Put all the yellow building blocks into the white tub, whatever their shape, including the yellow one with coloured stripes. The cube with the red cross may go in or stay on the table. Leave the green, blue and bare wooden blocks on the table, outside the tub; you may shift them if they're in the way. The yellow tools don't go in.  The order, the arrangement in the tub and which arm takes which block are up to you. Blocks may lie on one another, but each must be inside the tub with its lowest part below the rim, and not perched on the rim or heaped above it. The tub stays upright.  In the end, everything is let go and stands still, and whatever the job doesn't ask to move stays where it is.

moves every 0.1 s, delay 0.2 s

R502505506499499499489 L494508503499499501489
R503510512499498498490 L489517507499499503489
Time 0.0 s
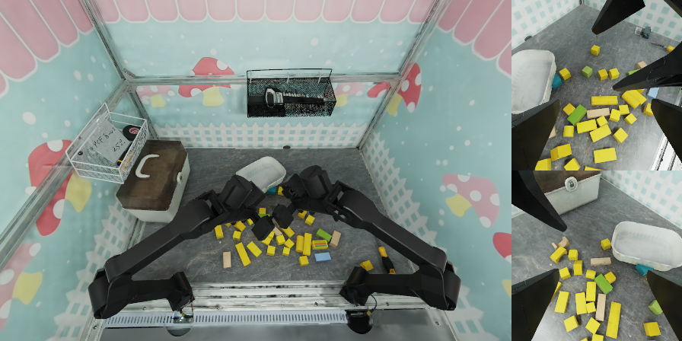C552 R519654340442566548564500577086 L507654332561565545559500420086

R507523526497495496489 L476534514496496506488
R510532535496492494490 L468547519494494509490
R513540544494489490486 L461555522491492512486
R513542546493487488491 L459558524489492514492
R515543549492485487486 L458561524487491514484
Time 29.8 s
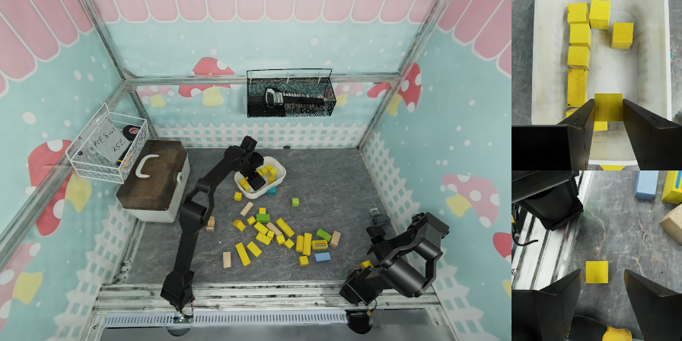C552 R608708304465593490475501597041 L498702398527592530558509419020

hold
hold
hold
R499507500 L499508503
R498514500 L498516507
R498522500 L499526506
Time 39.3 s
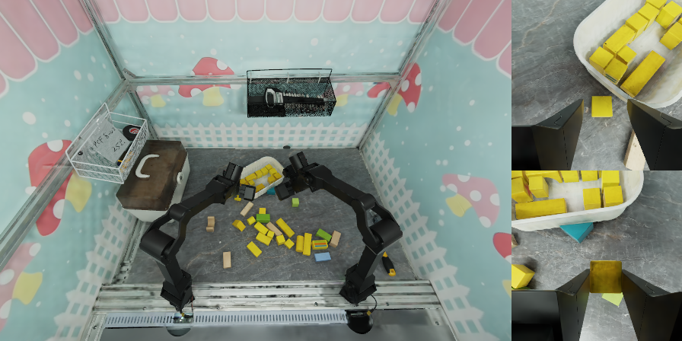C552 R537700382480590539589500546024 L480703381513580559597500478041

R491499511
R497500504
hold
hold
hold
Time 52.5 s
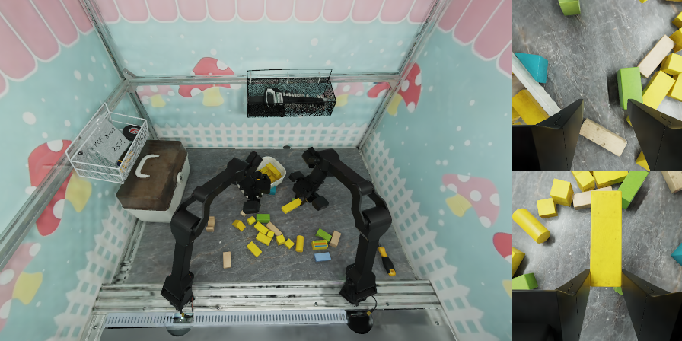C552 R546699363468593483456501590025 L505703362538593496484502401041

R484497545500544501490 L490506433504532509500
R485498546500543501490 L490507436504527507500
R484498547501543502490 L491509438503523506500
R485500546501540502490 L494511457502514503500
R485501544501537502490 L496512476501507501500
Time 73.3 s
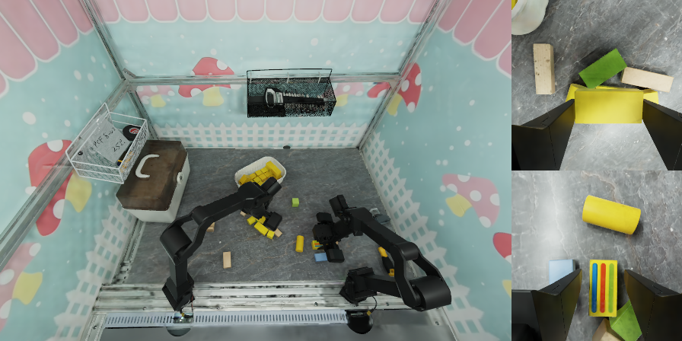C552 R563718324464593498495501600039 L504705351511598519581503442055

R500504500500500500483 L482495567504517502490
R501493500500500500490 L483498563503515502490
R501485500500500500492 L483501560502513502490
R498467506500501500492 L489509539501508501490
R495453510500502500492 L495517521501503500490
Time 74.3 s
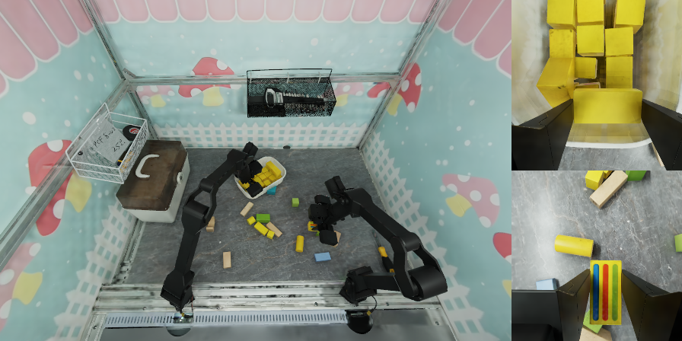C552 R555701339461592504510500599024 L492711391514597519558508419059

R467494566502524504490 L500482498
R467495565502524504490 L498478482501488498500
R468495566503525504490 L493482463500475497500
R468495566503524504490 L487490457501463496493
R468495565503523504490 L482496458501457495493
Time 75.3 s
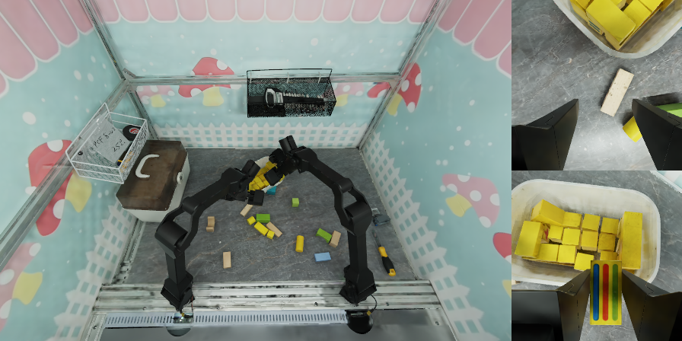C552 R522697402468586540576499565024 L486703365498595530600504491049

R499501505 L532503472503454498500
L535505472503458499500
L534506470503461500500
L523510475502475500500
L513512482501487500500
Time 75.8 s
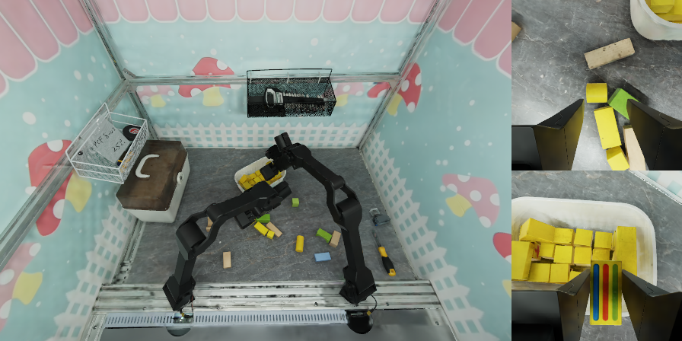C552 R520698407469586541579498562024 L501705350477593527577501563040

L503509492500496501500
L501502497
hold
hold
hold
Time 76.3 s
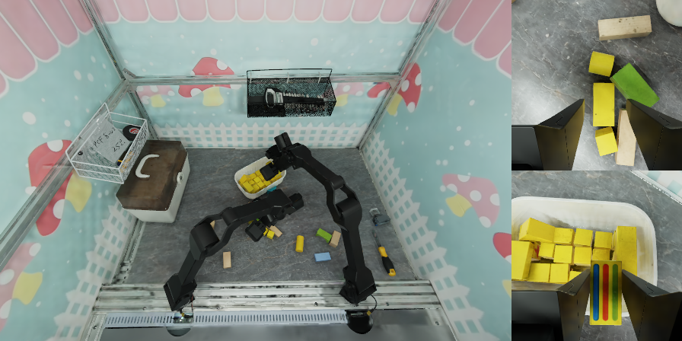C552 R520698407469586541579498562024 L506709344472593525565500576039

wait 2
R496500507500501500490 L500510500
R492499514500502500490 L499519500
R492512516501504500490 L499529500
R493526514501504500490 L500532501
R496529508500502500509 L501527500500500500495
R498520502 L501518500500500500495
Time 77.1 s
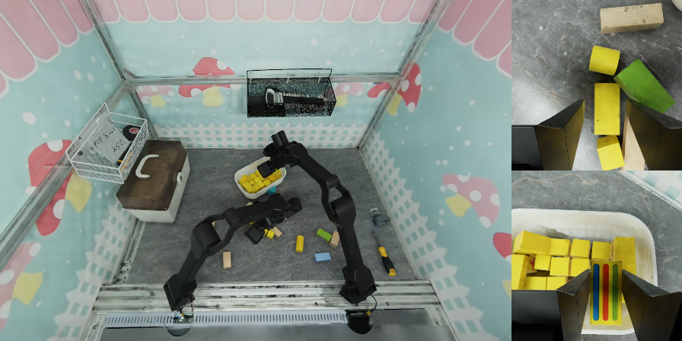C552 R518701412471585543581498559024 L505717344471593525565500576039

R500509500500500500514 L502508501500500500482
R500503500500500500510 L501503501500500500484
R500493500500500500505 L501493501500500500490
R500486499 L500487500500500500492
R512478488500501500500 L500469501500500499492
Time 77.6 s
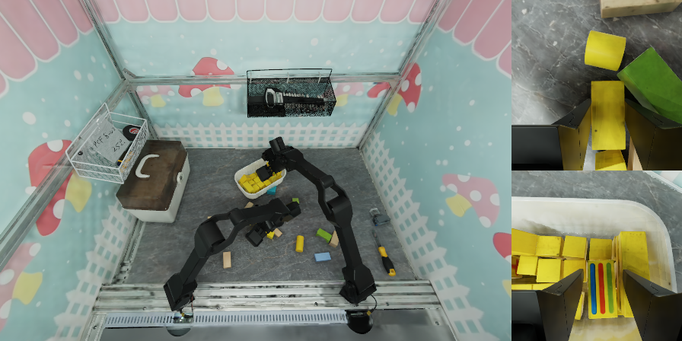C552 R517708413471586543582498558037 L506723344471593525565500576025

R523474477499502500500 L499456500500500500492
R540477470498505500507 L487452516500502500490
R551483467498506499507 L474455529500505500490
R558489466498508499509 L459470539501507500490
R558491466497508499505 L451483539501508500490
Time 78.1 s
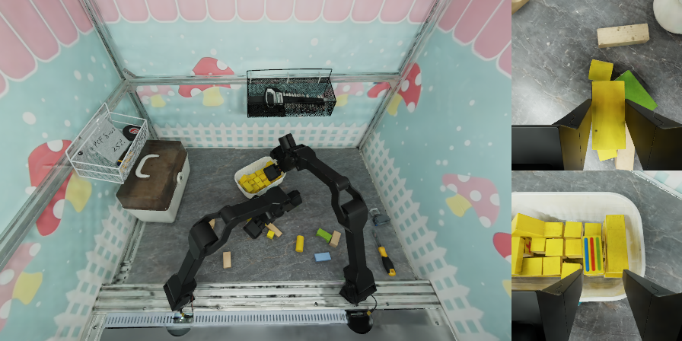C552 R528697404473586543584499554040 L503706348471593525566500575025

R553492460497508499510 L464493548501509501490
R547492453497508499506 L479496557501509501490
R534493444496508499509 L502498555501509500504
R525492439496509499505 L515500551500507500500
R517493435497509499500 L516502536500505500490
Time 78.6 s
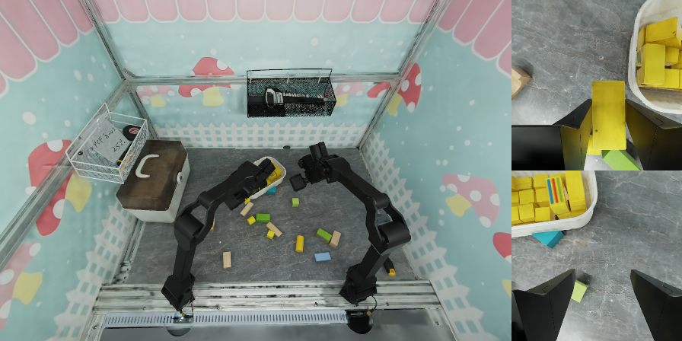C552 R555692384481589542591500542055 L486699372475592529576500565024

R513494434497508500500 L509503523
R514496439497506500500 L503501510
R518497445498505500500 L502500503
R515502464499503500500
R510508480
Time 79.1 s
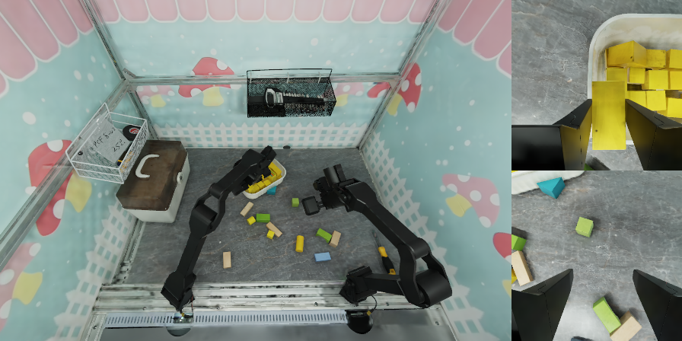C552 R564688353487591540596501530059 L491700386477592530580500560024

R505506493
R501502498
L500500500500500500504
hold
L500500500500500500490
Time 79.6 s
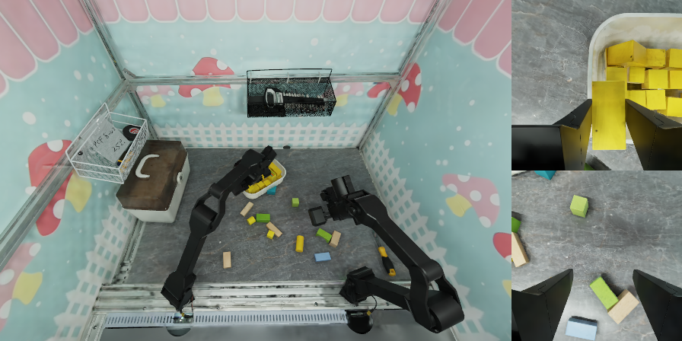C552 R568690345488591539596501527059 L491700386477592530580501560024

hold
L501500510502501499490
L502500520503501498490
L502514520501501499490
L502528515498501501504
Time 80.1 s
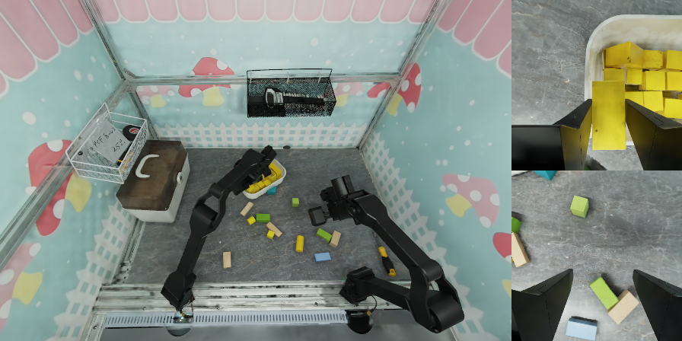C552 R568689345488591539596501528059 L491700388478592532580499560024

L501528507498501501509
L500520502
L501508500500500500514
L501502500500500500510
L500493499500500500505
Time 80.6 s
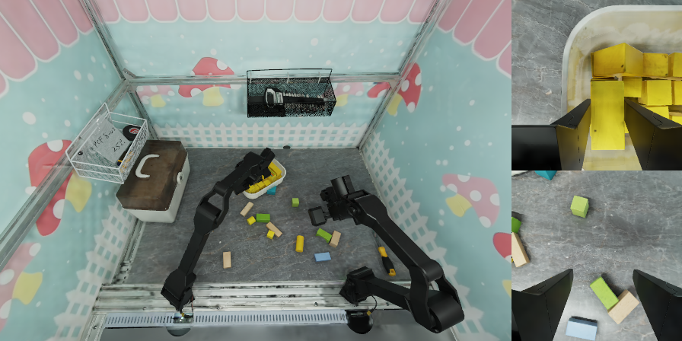C552 R568689345488591539596501528059 L492711393478593531581500559029

L499485499
L501480489501508500500
L503479478500516500500
L504489470500528501500
L505495467501536501500
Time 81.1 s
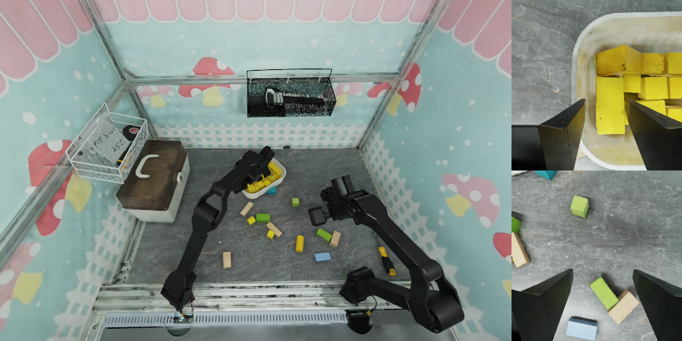C552 R567689345488591539596501528059 L491705390480593532584500554037

L505501467501541501500
L505503469501542501500
L504503470501541501500
L504504470501541501500
L505504468501541501505
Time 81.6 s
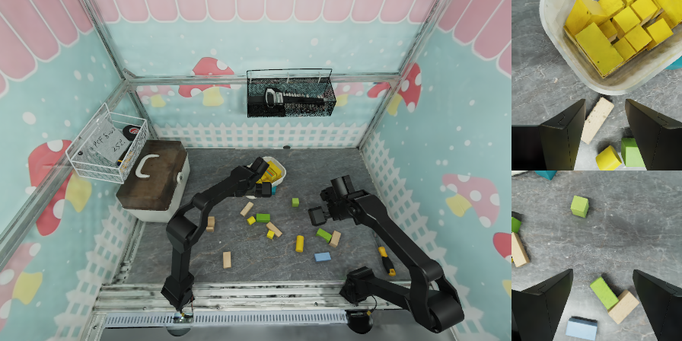C552 R567689345488591539596501528059 L494703374503593538600500492037

L505505467501541501505
L504507466500538501500
L504508466501534501500
L503511475501521500500
L503513484500510500500
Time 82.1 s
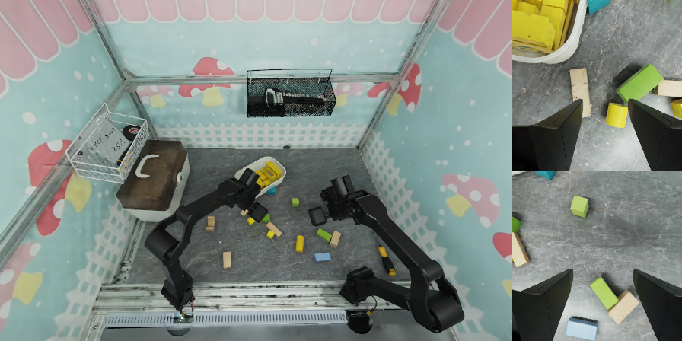C552 R567689345488591539596501528059 L496706358526593527571500430042

L501508493500503500500
L500502497
hold
hold
hold
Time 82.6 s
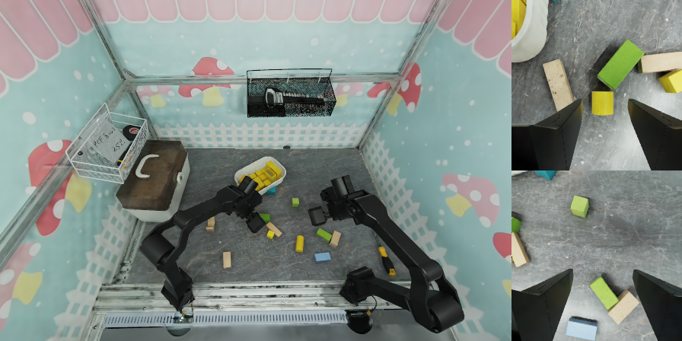C552 R567689345488591539596501528059 L497709352530593523561500420042

R496504496500496499500 L500509500
R491507492501492500500 L501518500
R483511487502481501507 L500528500
R478514483502473501507 L500531501
R476516481503466501507 L500525500500500500492
R476517480503462501500 L500517500500500500492
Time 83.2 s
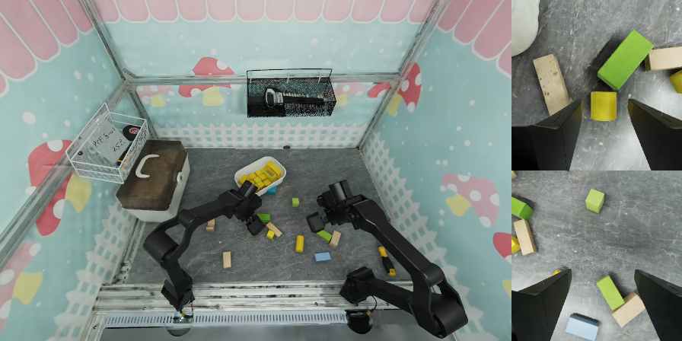C552 R563693341480590538590501544065 L497717352530592523561500420042

R475517480503460502506 L501508500500500500482
R475518479502461502500 L500504500500500500482
R475519480501465503500 L500492500500500500490
R476521480501468503500 L500482500500500500492
R484519486501481502500 L503464516500500500492
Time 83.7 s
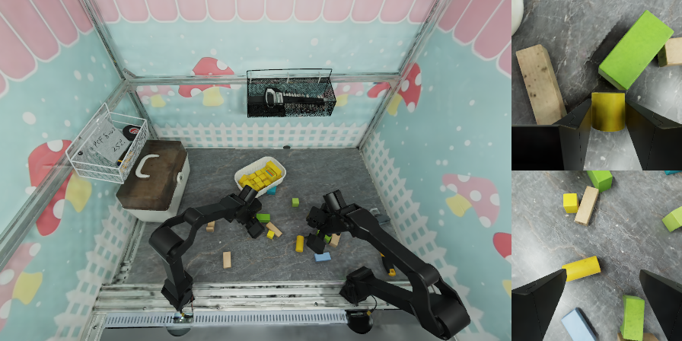C552 R551701331457588520544501590072 L497723352530592524561501420025

R491517492500492500500 L504454531500501500492
R497510498 L506458549
R499503500 L508471557501502500490
L507484547
L505491532
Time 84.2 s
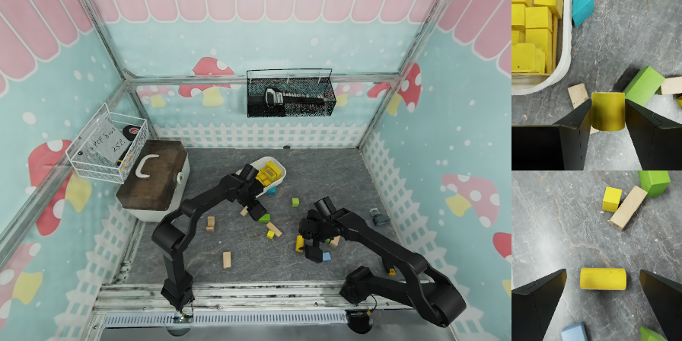C552 R545709325452587509521501598072 L499706367530592523560501420025

L503497515
L501499505
hold
hold
hold
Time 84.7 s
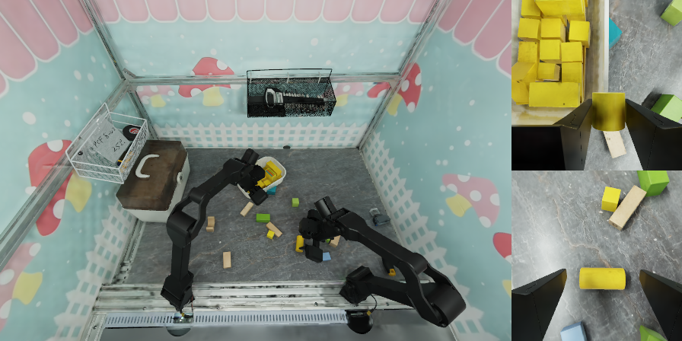C552 R545709325452587509521501598072 L500702378530592523559501419024

hold
R500509500 L501500509
R500518500 L502499517
R501527501 L504502530
R501531500 L506504539
R500525500501500500492 L505513530
R500516500501500500492 L502522517
R500508500500500500480 L501521506500501500509
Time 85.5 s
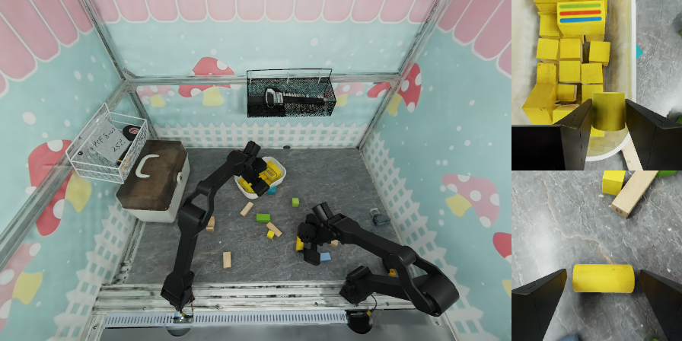C552 R545720325452587509521501598070 L502704390530592523559501420024

R501504499500500500483 L501516502
R500494499500500500490 L500508500500500500514
R500486500500500500492 L500503500500500500510
R495471513500502501492 L500493499499500500505
R491462523500504501492 L500483499
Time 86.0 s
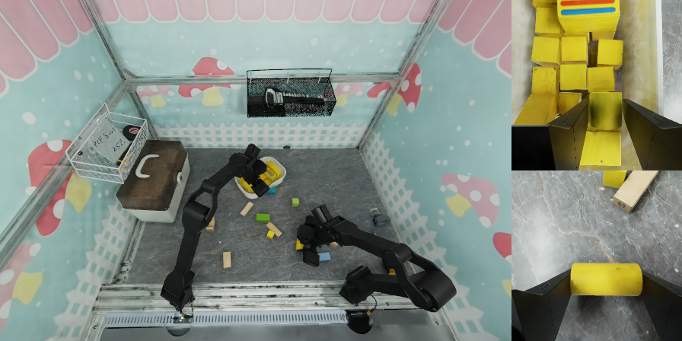C552 R545721325452587510521501598056 L502711393531592523559501419035

R483465542501508502490 L498479481501497499500
R478473555501511502490 L497479463502495498500
R476482563502514502490 L491488450502491496500
R475486564502516503490 L483495447503488495500
R475489565502517503490 L486503440505484494500
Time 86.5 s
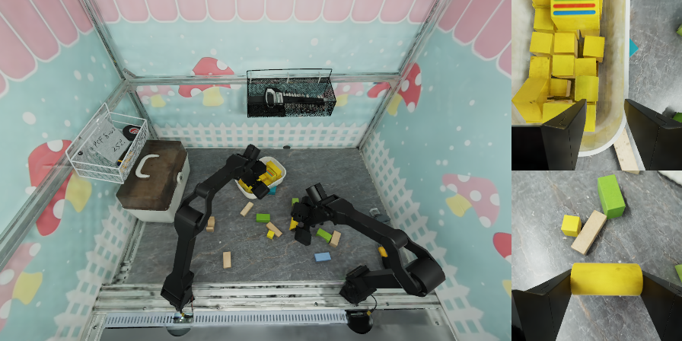C552 R538706344452586517533500594055 L502703383531592526562501422035

R475489565502517503490 L494505435506482493500
R475489565502518503490 L519506438507481493500
R475489565503518503490 L539506444506481493500
R474489565503517502490 L546506450506483494500
R475490565502517502490 L542507453505486495500
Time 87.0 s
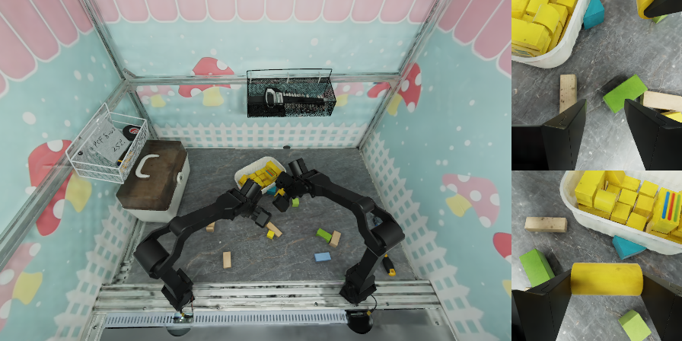C552 R524701377455583534559499581055 L503704354530585544582501443035

R477492560502514502490 L526511467503491498500
R479495555502512502490 L512513479501496499500
R486498538502508501490 L502509492
R491500524501505500490 L501503498
R496500511
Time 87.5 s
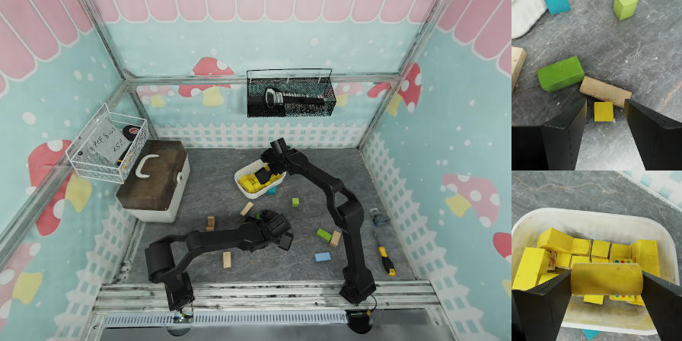C552 R512698407463580547577498564055 L517708337526580554590500457035

R499500503
hold
hold
hold
hold
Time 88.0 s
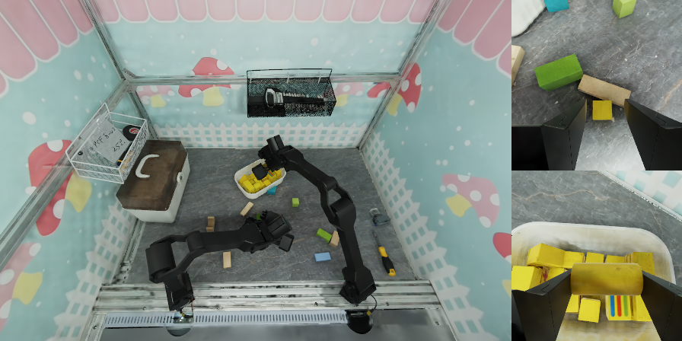C552 R511699411465580548579498562055 L518709336526580554590500457035

R498499505 L499508500
R496499510500501501490 L499516501
R493504517500503501490 L499524501
R493509523500504501490 L500528500
R495517516500503500490 L500523500500500500494
R497521507 L501515500501500500494
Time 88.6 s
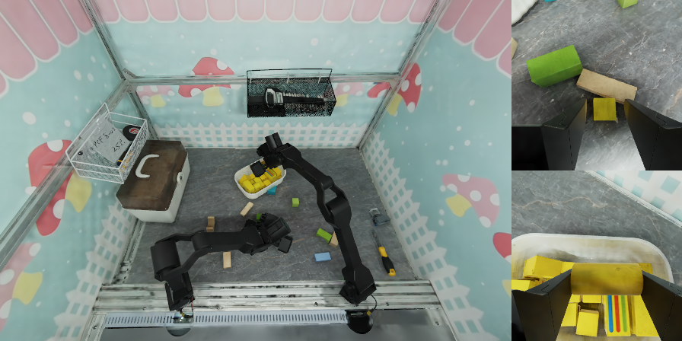C552 R508699416465579549580498560055 L517716337526580554590500457035

R500520503500501500509 L500507500501500500480
R500514501 L500504500500500500484
R500506500500500500514 L500494499500500500490
R500503500500500500510 L500485499500500500492
R500493500500500500505 L495471512500502500492
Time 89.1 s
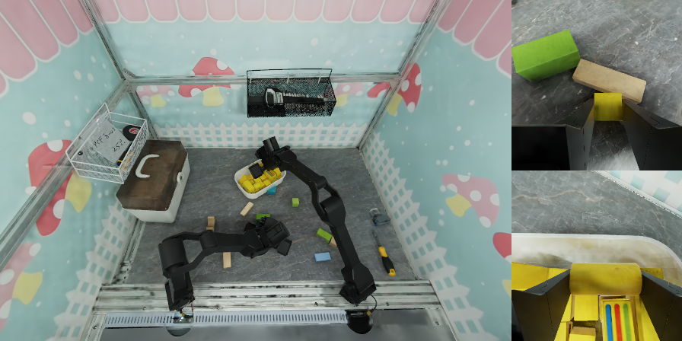C552 R508708419466579550582498558059 L517721337526579555590500457021

R501486499 L490461525500504500492
R512477485499501499500 L475465542501508501490
R523473471499503499500 L464474549501511501490
R534478457498505499500 L457483554501513501490
R540484450496506499500 L458486554501514500490
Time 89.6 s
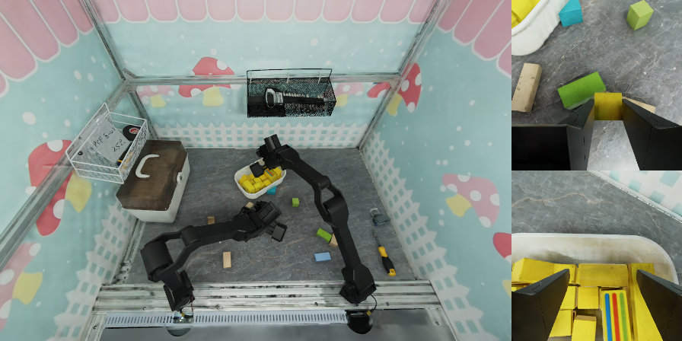C552 R511701415467580550582498557066 L510707349529580553587501451020

R543490446495507498500 L469488560501514501490
R544492446495508498500 L480489564501515501490
R544493445494509498495 L498490566501515500490
R544493445494509498495 L509490567501514500490
R544493445494509498495 L515494560501512501490
